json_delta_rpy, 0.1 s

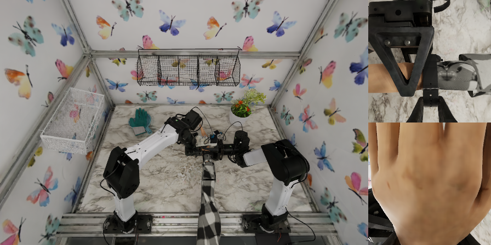R 300 -43 135, -1 100 -6, -3 -6 -100, 61. L 271 -12 174, 0 -49 -87, -100 0 0, 17. Camera -122 70 881, 63 -1 -78, -1 -100 1

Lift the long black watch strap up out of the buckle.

{"right": {"grip": 0.23}, "left": {"position": {"x": -0.1, "y": 0.0, "z": 0.3}, "grip": 0.00}}
